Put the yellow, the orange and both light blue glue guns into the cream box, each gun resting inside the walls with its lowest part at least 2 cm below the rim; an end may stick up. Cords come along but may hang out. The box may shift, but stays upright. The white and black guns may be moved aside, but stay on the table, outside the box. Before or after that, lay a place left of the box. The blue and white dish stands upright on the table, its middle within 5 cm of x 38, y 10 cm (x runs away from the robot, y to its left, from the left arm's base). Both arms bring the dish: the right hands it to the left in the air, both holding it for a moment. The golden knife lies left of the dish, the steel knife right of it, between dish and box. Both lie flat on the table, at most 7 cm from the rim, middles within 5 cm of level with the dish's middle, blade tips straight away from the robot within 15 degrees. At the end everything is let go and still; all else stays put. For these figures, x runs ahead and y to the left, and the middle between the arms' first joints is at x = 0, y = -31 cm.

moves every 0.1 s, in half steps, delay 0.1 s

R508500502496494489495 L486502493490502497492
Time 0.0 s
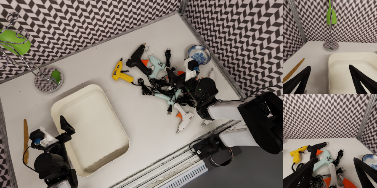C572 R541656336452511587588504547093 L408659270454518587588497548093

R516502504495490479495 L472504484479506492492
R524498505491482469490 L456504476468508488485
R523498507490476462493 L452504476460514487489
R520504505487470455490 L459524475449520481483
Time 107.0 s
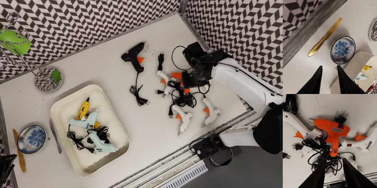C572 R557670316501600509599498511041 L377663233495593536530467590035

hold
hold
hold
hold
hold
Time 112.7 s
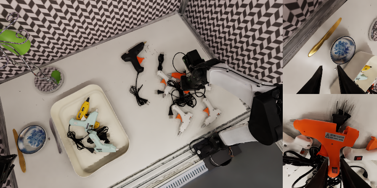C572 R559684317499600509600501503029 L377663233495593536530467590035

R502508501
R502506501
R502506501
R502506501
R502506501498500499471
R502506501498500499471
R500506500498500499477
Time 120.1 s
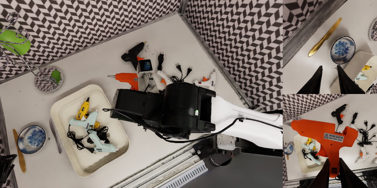C572 R501617283476587544597516521023 L377663233495593536530467590035

R408510452492486516490
R422512459491490513490
R421524461491488513490
R418532459490486515490
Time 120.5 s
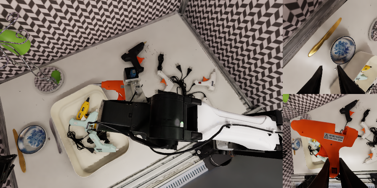C572 R491617277469586540594522527023 L377663233495593536530467590035

R406536451491484518490
R420538458491486513490
R426560461491486504490
R430576465490486497490
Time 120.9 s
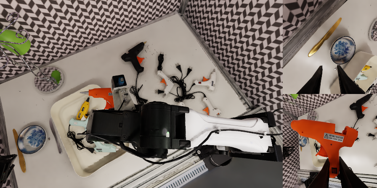C572 R482619272460584536590530531023 L377663233495593536530467590035

R428588462490486493490
R438576467490486493490
R448584470491486491490
R456586471490486493490
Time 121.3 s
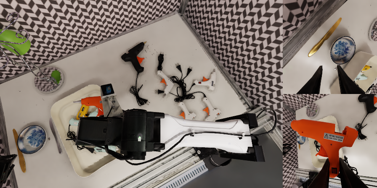C572 R474629268461587531590528535023 L377663233495593536530467590035

R456600471490486493490
R460588473492488494490
R458592472492488494490
R456592471492486494490
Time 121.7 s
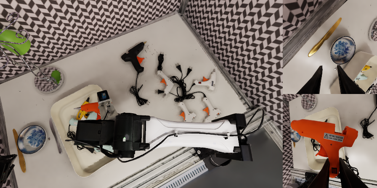C572 R471639266464589527589525537023 L377663233495593536530467590035

R456604471490486493490
R468598475492488489490
R476606477494490490490
R481606479495492493490
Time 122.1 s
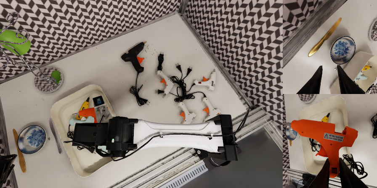C572 R466649264464590524588525540023 L377663233495593536530467590035

R487620482496492491490
R490614484496492491490
R490626484495492488490
R490638484495492488490
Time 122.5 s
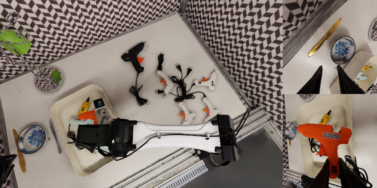C572 R465653264461589523587527541023 L377663233495593536530467590035

R491648482494494486490
R489644481495494484490
R489648481493494483490
R488644483493494483490
